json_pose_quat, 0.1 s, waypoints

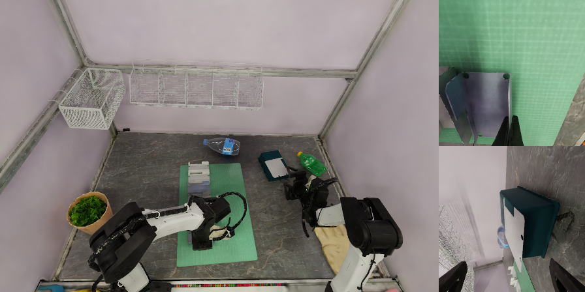R 468 -221 81, 88 36 -30, -28 -10 -95, 92. L 173 126 33, -1 1 -100, -98 -19 1, 1. Camera -95 85 881, 66 1 -75, 7 -100 6
{"right": {"position": [0.468, -0.221, 0.081], "rotation": [0.495, -0.666, 0.455, -0.325], "gripper": 0.092}, "left": {"position": [0.173, 0.126, 0.033], "rotation": [0.000, -0.771, 0.637, 0.007], "gripper": 0.001}}

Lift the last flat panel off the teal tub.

{"right": {"position": [0.476, -0.218, 0.086], "rotation": [0.505, -0.657, 0.447, -0.337]}, "left": {"position": [0.173, 0.125, 0.034], "rotation": [0.005, -0.772, 0.635, 0.008], "gripper": 0.000}}
